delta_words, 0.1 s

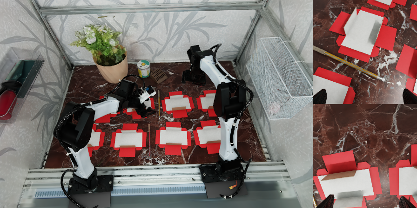R 182 782 628, -5 98 18, 99 7 -12, 78. L -46 812 510, 70 66 26, 42 -9 -90, 90. Camera 903, -1 84 54, 100 2 0

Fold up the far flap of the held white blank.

R right 11 down 1 near 5 tipaway 1 ccw 11 tipright 5 open 13 L right 3 up 27 away 2 tipaway 4 cw 2 tipright 2 open 1
